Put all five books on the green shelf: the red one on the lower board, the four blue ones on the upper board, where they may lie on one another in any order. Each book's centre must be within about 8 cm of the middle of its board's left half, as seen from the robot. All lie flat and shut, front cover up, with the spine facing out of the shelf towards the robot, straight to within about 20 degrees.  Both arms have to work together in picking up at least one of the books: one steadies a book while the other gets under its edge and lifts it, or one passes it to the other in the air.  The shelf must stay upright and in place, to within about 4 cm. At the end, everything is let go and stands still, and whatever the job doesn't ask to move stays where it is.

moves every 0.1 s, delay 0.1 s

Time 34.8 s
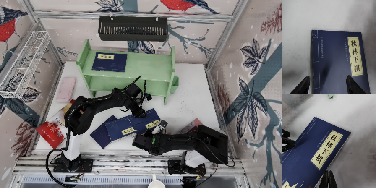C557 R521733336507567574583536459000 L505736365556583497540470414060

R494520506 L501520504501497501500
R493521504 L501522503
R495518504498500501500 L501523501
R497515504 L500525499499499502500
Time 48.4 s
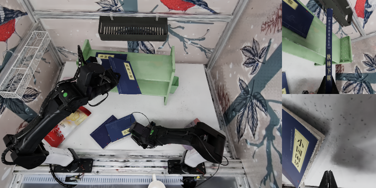C557 R497738327464589527570545445000 L475645363548541578563423502006

R490484510506501505500 L437498568510426470494
R496490507504501502500 L439502560516428474494
R500496503 L442504554520430478494
R501500501 L451511550520441486494
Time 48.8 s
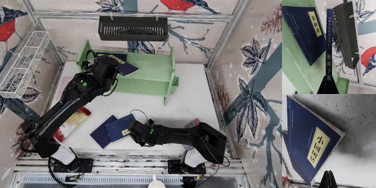C557 R493733329459585532567553447000 L465651384499537593525410536006

L461515549519452493494
L470521545515467498494
L478522541512479500494
L479519528509485502494
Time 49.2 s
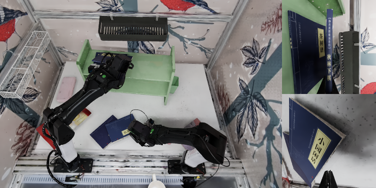C557 R494733330459585533566553447000 L462662399470532590505407535006

L478521518507486504494
L481515510505488506494
L482509507504489506494
L481502505504489506494
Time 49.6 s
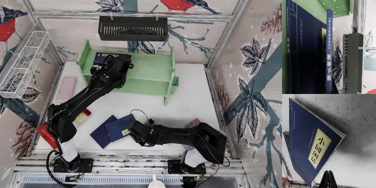C557 R494733330459585533566553447000 L461668404468530590502405533006

L480501503504489506494
L480502503503489506494
R501501499 L480502503503488507494
L481501502503489506494
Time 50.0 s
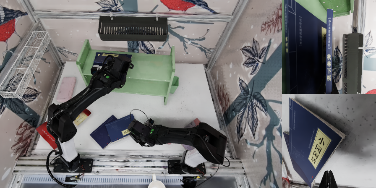C557 R494733330459585533567553447000 L461668405467529590502405531006

L484500500502490506494
L488498498502492504494
L491497498502494503494
L494497498501496502494
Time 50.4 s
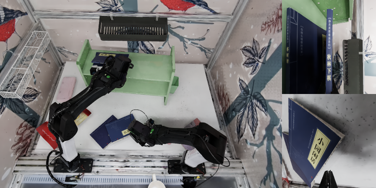C557 R494733330459585533567552447000 L458669406461526588504405530006

L496498498
L498499499
hold
hold
